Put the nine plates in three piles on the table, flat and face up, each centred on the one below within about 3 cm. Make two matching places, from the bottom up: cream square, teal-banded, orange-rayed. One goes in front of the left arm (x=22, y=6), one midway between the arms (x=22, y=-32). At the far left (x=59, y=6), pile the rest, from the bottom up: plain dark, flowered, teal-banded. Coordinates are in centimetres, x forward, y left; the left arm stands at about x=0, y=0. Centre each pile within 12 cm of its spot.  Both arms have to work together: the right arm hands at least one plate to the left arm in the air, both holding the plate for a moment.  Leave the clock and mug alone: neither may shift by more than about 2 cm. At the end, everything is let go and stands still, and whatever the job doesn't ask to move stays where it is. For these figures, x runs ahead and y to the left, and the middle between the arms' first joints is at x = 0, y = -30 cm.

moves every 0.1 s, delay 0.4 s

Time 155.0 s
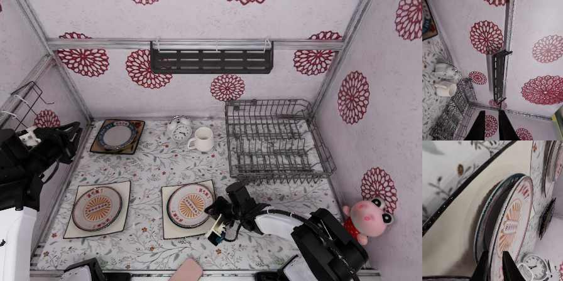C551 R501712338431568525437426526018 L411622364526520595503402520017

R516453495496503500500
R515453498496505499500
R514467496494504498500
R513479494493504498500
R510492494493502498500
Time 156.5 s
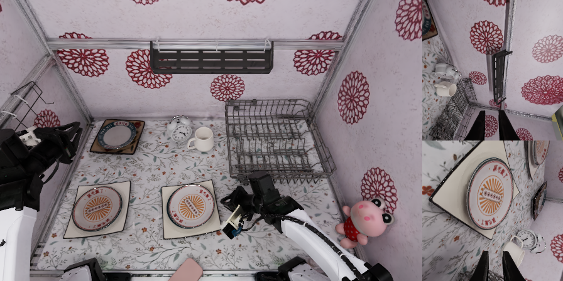C551 R514689338433567532441426532018 L411622364526520595503402520017

hold
hold
hold
hold
hold
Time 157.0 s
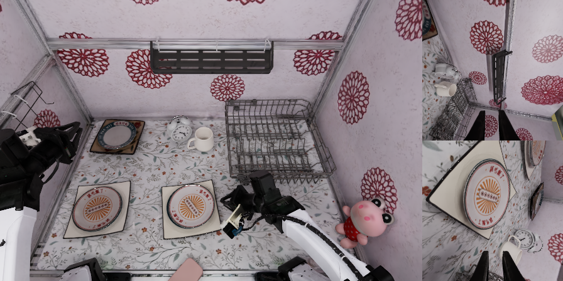C551 R514688338432566531442425532018 L411622364526520595503402520017

hold
hold
hold
hold
hold
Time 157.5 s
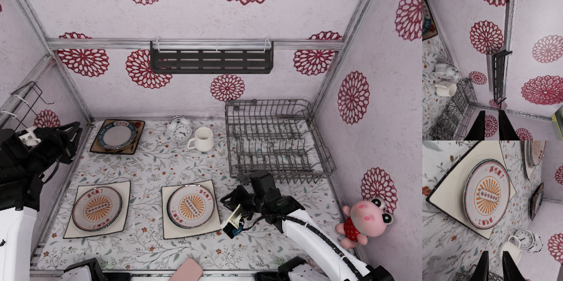C551 R514688338432566531442425532018 L411622364526520595503402520017

hold
hold
hold
hold
hold
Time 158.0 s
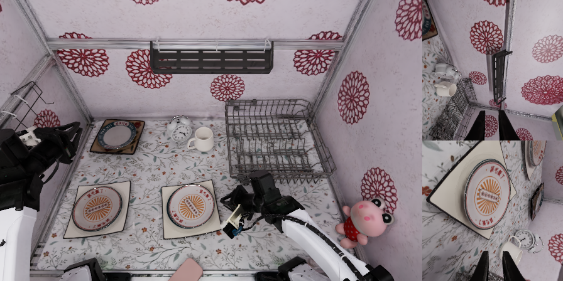C551 R514688338432566531442425532018 L411622364526520595503402520017

done
